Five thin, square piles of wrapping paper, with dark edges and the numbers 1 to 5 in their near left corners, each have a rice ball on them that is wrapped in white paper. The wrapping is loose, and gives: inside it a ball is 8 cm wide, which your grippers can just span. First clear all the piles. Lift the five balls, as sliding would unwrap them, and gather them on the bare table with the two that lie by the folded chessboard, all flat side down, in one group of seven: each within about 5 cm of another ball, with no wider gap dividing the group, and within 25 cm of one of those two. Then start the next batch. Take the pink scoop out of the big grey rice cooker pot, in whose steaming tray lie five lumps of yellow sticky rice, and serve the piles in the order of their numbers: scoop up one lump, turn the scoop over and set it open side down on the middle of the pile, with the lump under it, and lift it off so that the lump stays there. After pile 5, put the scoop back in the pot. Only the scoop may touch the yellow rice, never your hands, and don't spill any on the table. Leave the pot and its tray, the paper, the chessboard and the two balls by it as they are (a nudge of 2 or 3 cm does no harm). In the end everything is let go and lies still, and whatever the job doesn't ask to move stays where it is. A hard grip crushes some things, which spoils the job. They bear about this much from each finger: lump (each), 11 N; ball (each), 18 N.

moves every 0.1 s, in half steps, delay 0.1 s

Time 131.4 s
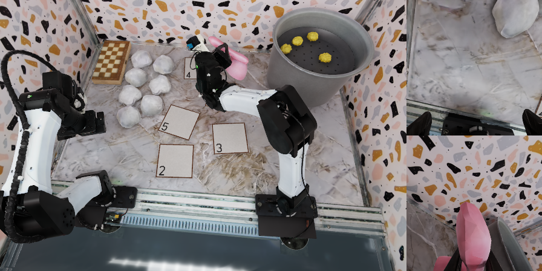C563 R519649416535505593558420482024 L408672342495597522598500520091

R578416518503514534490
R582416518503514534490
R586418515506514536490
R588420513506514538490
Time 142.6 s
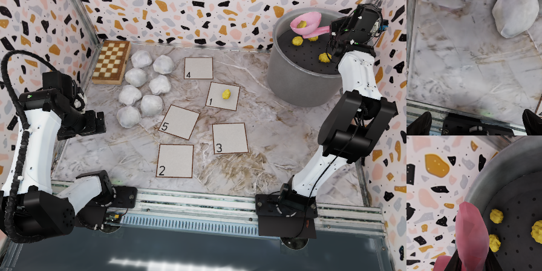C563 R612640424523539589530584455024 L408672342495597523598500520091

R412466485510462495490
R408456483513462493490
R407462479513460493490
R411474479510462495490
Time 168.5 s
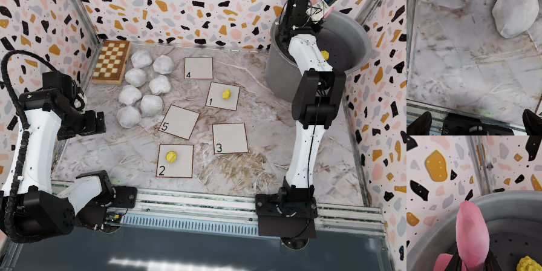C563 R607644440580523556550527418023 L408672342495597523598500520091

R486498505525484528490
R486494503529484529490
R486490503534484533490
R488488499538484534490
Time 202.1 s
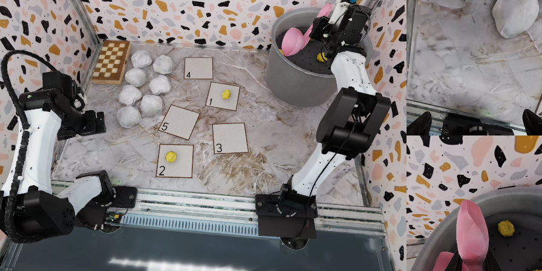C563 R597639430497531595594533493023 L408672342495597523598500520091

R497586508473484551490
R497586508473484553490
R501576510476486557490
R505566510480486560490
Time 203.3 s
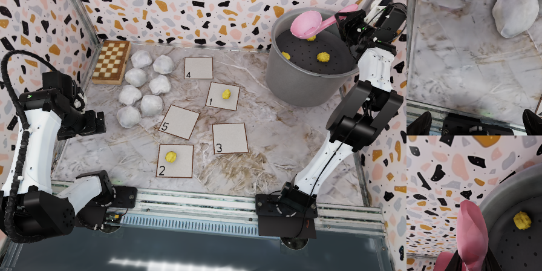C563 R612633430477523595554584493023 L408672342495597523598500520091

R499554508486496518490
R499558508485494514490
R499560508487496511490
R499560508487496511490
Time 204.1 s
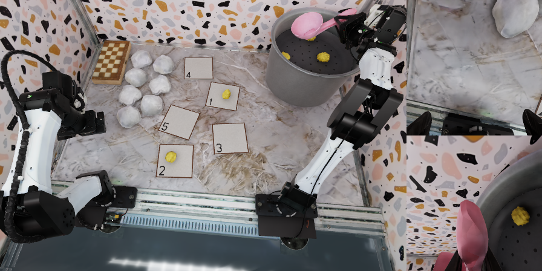C563 R612639432474526593547588489023 L408672342495597523598500520091

R500496496
R500496498
R500496498
R502496498
R500496498
R500496498
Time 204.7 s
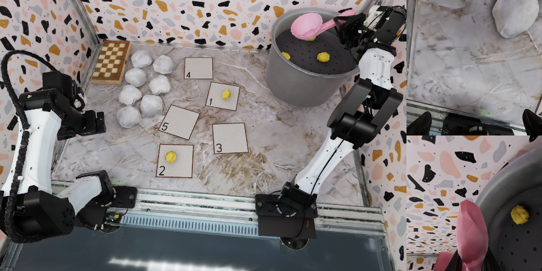C563 R612639432473526593547588489023 L408672342495597523598500520091

R500496498
hold
hold
R500502498499500486490
R500506498497502474490
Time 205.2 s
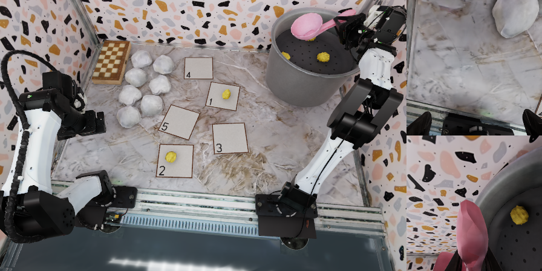C563 R612639431473526593548587489023 L408672342495597523598500520091

R496500498498500460490
R490488501499500448490
R486474501502500441490
R478456504506498437490
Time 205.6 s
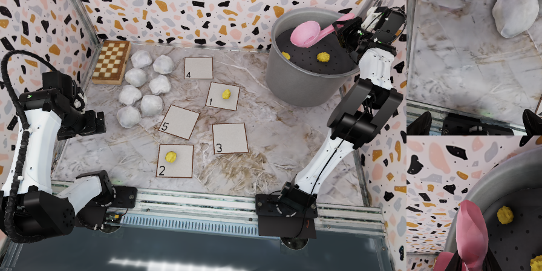C563 R613644431478533592561578486023 L408672342495597523598500520091

R472442505507496435490
R476436502507496433490
R478434502507496433490
R480440500505496433490
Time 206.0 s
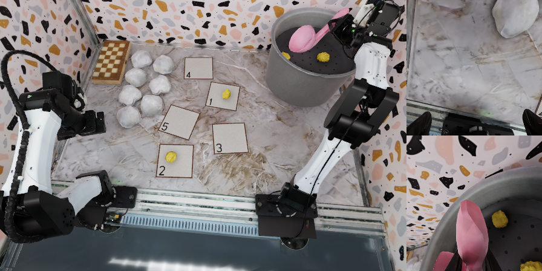C563 R610642432484539591581558489023 L408672342495597523598500520091

R478444500505496433490
R478446500503496435490
R478446500503496435490
R478442500506498437490
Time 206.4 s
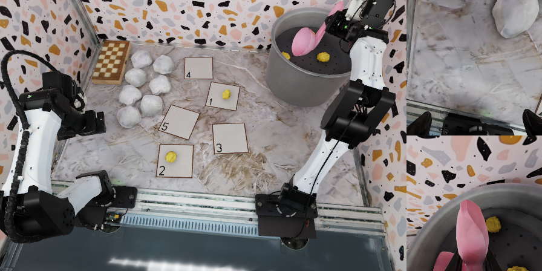C563 R606639432492543590595532493023 L408672342495597523598500520091

R474438501507498447490
R472436501510496457490
R480442500509498471490
R490448497508500481490
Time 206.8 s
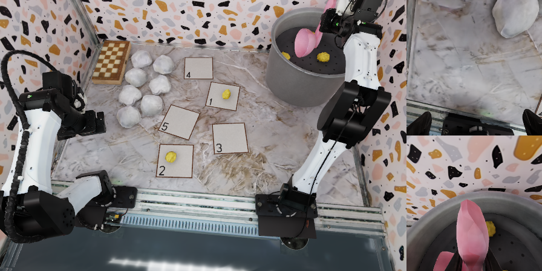C563 R602637433498544590600509498023 L408672342495597523598500520091

R496454496509504489490
R496454496509504493490
R494456497510502495490
R492456499510502495490
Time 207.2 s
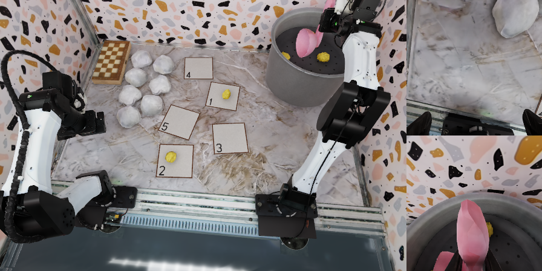C563 R602636433500545589600505498023 L408672342495597523598500520091

R492458499508502495490
R492466501508500497490
R496482500
hold
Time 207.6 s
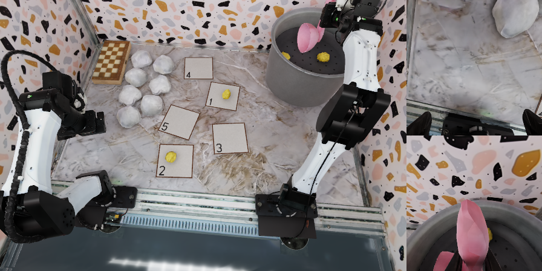C563 R601630433501541591600502498023 L408672342495597523598500520091

R502510502
R502510502
R502510502
R502510502
R502510502
R502510502
R502510502
R504510502
R502508502
R502504502
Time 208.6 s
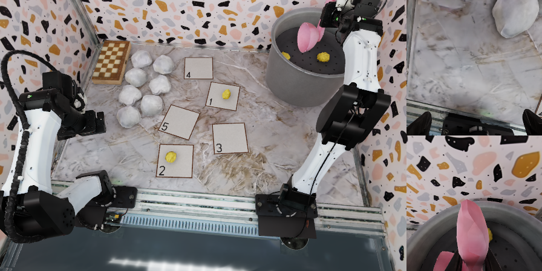C563 R601630433501541591600502498023 L408672342495597523598500520091

R500504502
R502504502
R500504502
R500504502
R500504502
R502504502
R500504502
R500504502
R500504502
R503512508506500499490
R503520514514500499490
R501548508510500501490
R498556500506502501490
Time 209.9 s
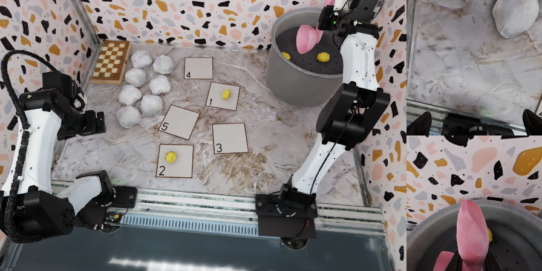C563 R601636434501540592600502498023 L408672342495597523598500520091

R497528494508502501490
R497504492508500501490
R497514488502500502490
R487512489500502502490
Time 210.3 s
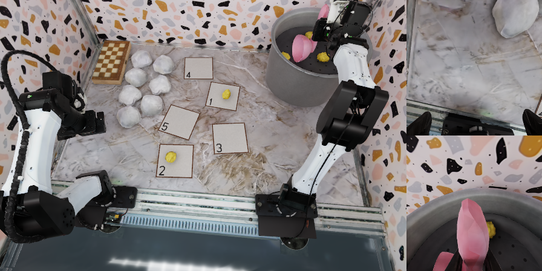C563 R601644434501539592600503497023 L408672342495597523598500520091

R475512489498504502490
R458514486494504503490
R440516484492504503490
R432516483490502503490
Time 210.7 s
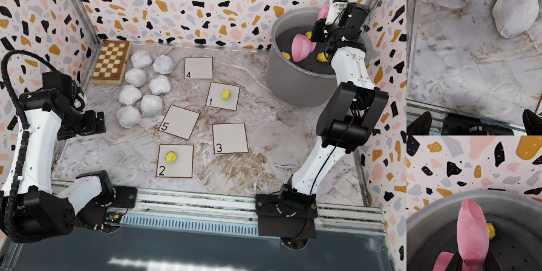C563 R600643433504536593600503495023 L408672342495597523598500520091

R436518482488504503490
R446516481487504507490
R454516479487504509490
R454510479488500515490
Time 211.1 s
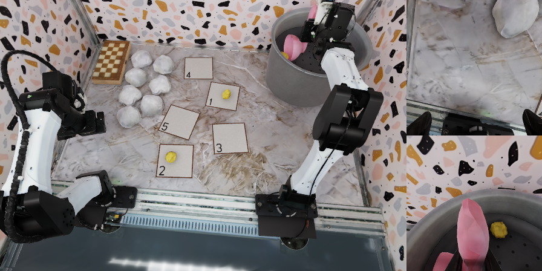C563 R592643433506537593600501493023 L408672342495597523598500520091

R450502481488494519490
R458500484490492523490
R469494487492492523490
R476492486493492525490
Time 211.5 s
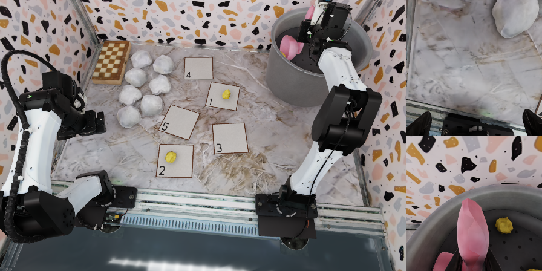C563 R590644432506539592599506492023 L408672342495597523598500520091

R479492488495490527490
R485490491495490531490
R487490493497490532490
R489490495497490532490
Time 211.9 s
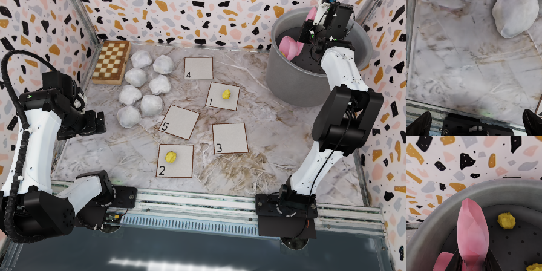C563 R590645431502542591599514491023 L408672342495597523598500520091

R494492499499492532490
R496492502497492532490
R500494502498492534490
R502496504498492536490
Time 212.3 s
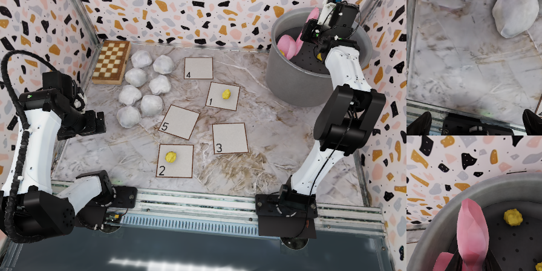C563 R590645431495542591596526493023 L408672342495597523598500520091

R504498502498492538490
R504500504498492540490
R506498503498492540490
R504498502499492544490
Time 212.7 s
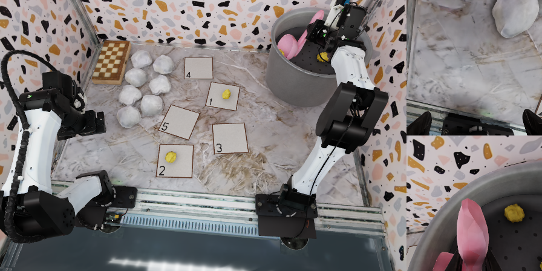C563 R594647431489543590591540492022 L408672342495597523598500520091

R504496500499490548490
R506492499497490553490
R510486501498490557490
R512478501496490559490
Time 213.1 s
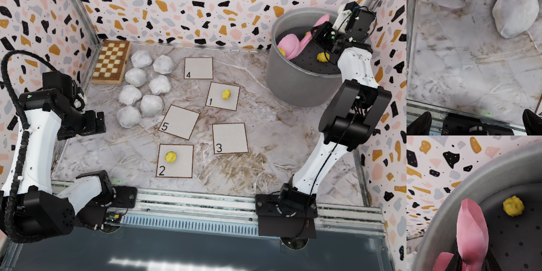C563 R598649431481541589582557491022 L408672342495597523598500520091

R516478498494492559490
R520472496490492561490
R520468496488494562490
R522458498493494551490
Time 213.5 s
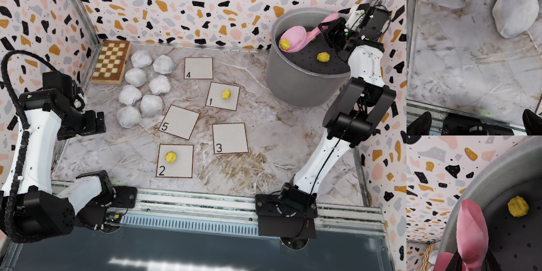C563 R603646432471536589564576490022 L408672342495597523598500520091

R524452500498496540490
R512468497499496526490
R502482496498494518490
R491498495495494513490
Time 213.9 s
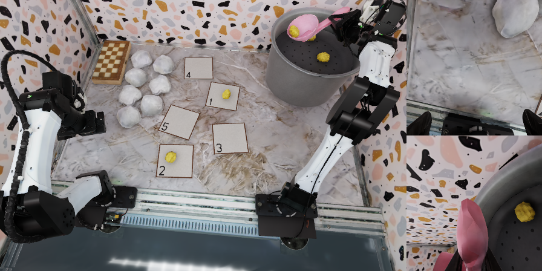C563 R608639433466530589551585490022 L408672342495597523598500520091

R492500497495494511490
R494498497497496508490
R494498497497496506490
R496498496498496504490
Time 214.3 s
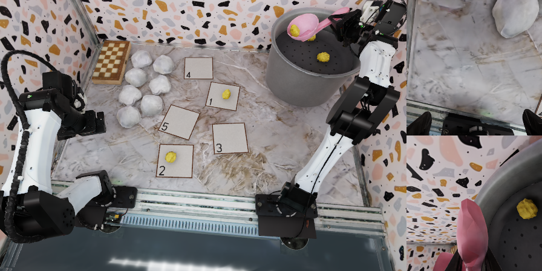C563 R607639433465530588549587490022 L408672342495597523598500520091

hold
hold
hold
hold
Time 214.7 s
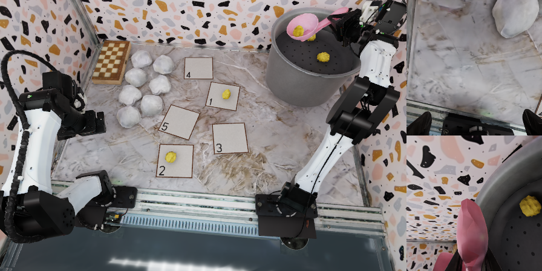C563 R607639433462530588547588490022 L408672342495597523598500520091

hold
hold
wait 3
R481498488498494496490
R459498474495486494490
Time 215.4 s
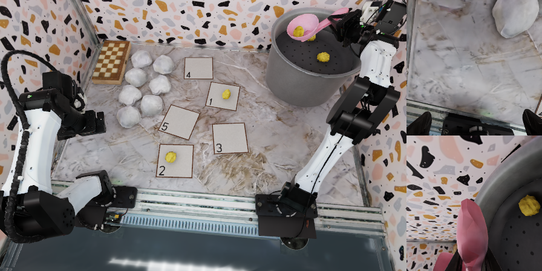C563 R607639432462530588547588490022 L408672342495597523598500520091

R436492460495480490490
R416478448497476488490
R407466441499474488490
R395454436503470486490
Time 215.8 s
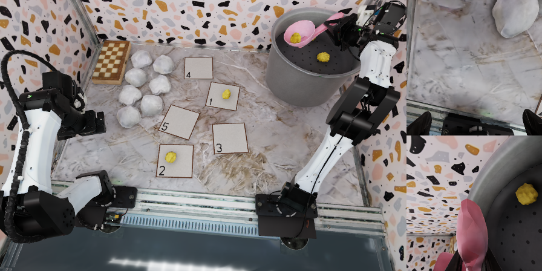C563 R602642429458535584550586488022 L408672342495597523598500520091

R393454435504470483490
R395466432504470483490
R395486432502470482490
R397500434502468482490
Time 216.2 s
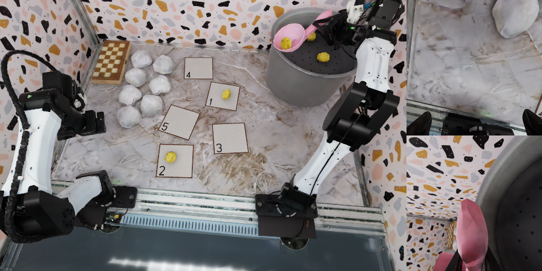C563 R589637421450537578557582497022 L408672342495597523598500520091

R401508436502468480490
R407518435502468480490
R409526433502470478490
R413530433502470478490
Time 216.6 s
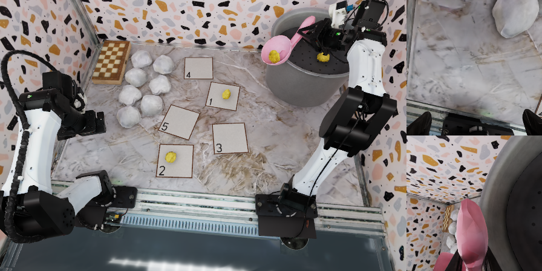C563 R576640414443542570564577505022 L408672342495597523598500520091

R417534432502470476490
R421538436501472474490
R427544435501472474490
R429550435501474472490
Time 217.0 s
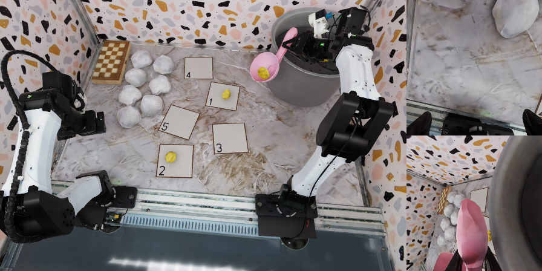C563 R564646406437548561569571515022 L408672342495597523598500520091

R433552437503474470490
R437552438503474470490
R442554442505476467490
R444560443506478465490
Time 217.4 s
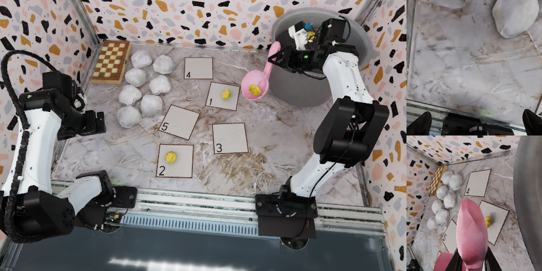C563 R553655398436556552574562525022 L408672342495597523598500520091

R452554449507480467490
R457554458512482465490
R464550467516486464490
R469550471516490464490
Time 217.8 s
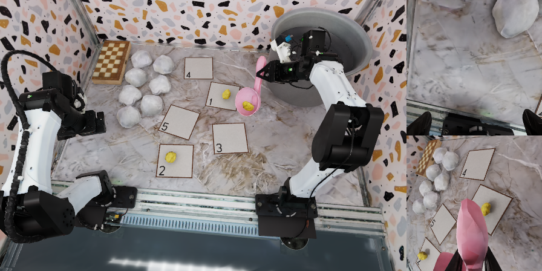C563 R545665391439565546579551533022 L408672342495597523598500520091

R480528480515494474490
R488518483512496481490
R492512483509496485490
R485516475505494487490
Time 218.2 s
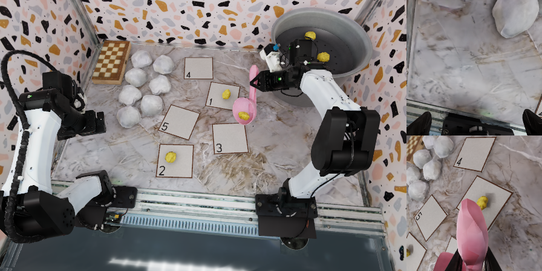C563 R542672388444569546583541538022 L408672342495597523598500520091

R483516472503494490490
R485514471503494492490
R487510475503496492490
R488508477505496493490
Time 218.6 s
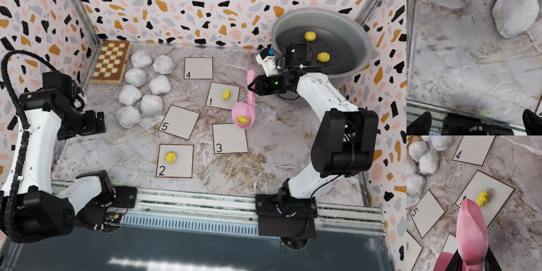C563 R540675386445571544583539540022 L408672342495597523598500520091

R488508477503496494490
R487510475503496494490
R490504479503496494490
R492502481504498496490
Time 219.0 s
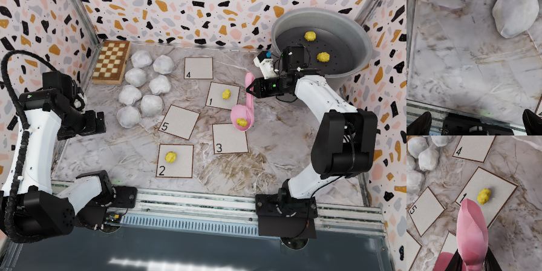C563 R539676385446572543583538541022 L408672342495597523598500520091

R494498484504498496490
R496498484504498496490
R496498484
R496498484
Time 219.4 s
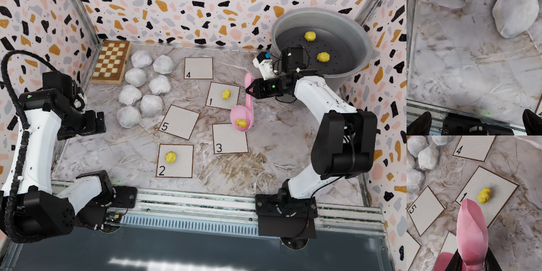C563 R539677385446572543583537541022 L408672342495597523598500520091

R497498486
R497498492
hold
hold
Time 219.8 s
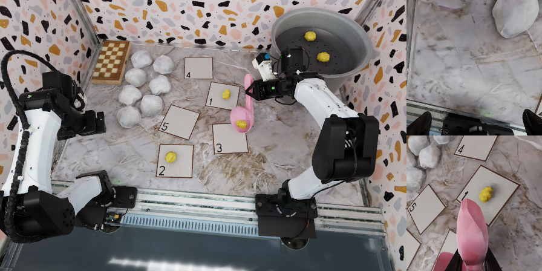C563 R538676383447572544583536543022 L408672342495597523598500520091

hold
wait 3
R501514512511502491490
R502526524524504479490
R501540510525506467490
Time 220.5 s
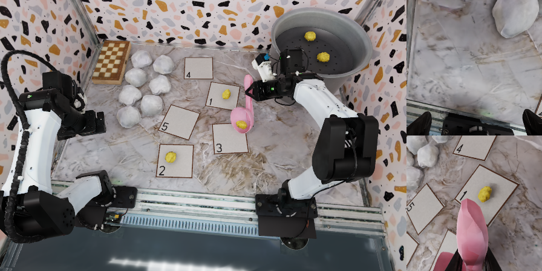C563 R538678383448573545584533543022 L408672342495597523598500520091

R500540498522506462490
R498508498526506457490
R496482504532508457490
R495466509535510454490
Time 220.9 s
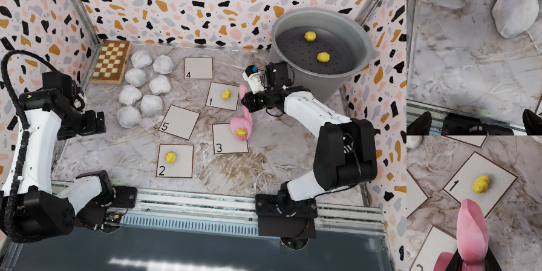C563 R535685379461577550588514546022 L408672342495597523598500520091

R494466505535512454490
R490472499532512455490
R487478495532514455490
R485480491532514455490
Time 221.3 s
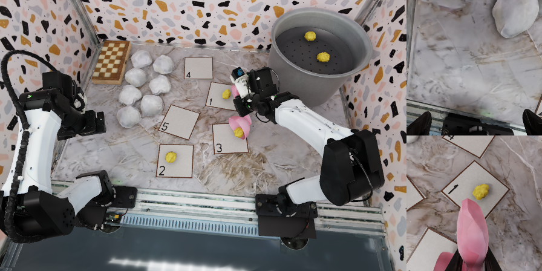C563 R530681377476575562587488548022 L408672342495597523598500520091

R485478491533514454490
R485478491534516456490
R485480491536516456490
R485488491536516456490
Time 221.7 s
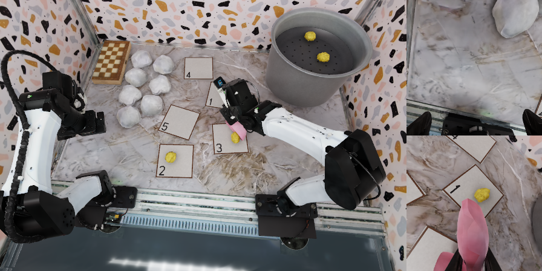C563 R522679372491569571580462547022 L408672342495597523598500520091

R483496490534516456490
R483506490532518455490
R483508488533518454490
R483508490534516456490
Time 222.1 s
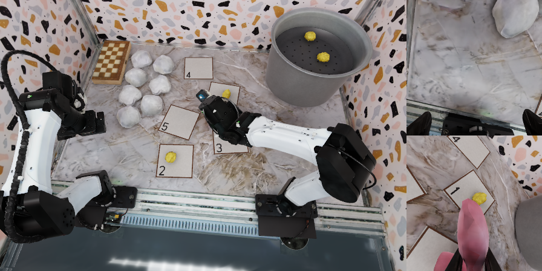C563 R515680368503559580568440541022 L408672342495597523598500520091

R481502490536516458490
R481502492538516460490
R477502490540514460490
R475502493540512462490
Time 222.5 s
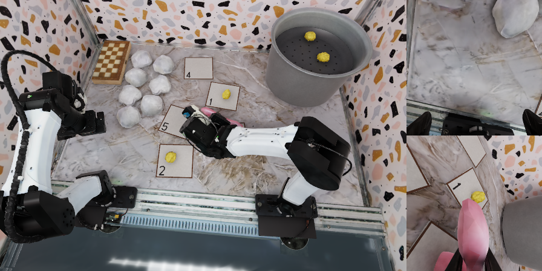C563 R510685363515547587552421534022 L408672342495597523598500520091

R475500495542512463490
R478502500542512463490
R478504502542510461490
R480512502538508464490
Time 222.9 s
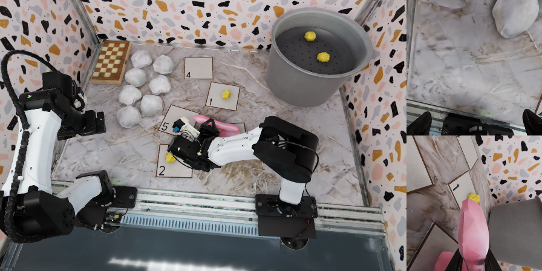C563 R505689361523530593535409521022 L408672342495597523598500520091

R480518502533508466490
R490522503524508475490
R498526502516506480490
R502518504511506489490
